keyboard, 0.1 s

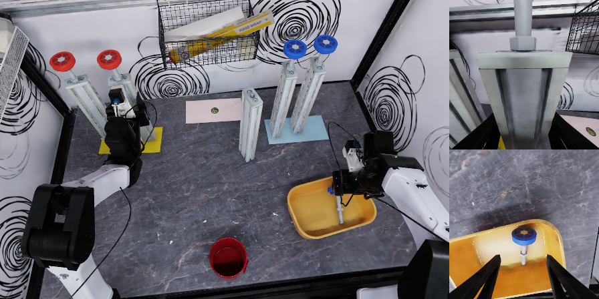R 344 762 311, -2 97 24, 100 2 1, 70. L -295 632 541, -20 -3 98, 98 0 20, 61. Camera 865, -1 87 50, 100 1 0

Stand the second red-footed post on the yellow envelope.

R> x1 L> f2 z29
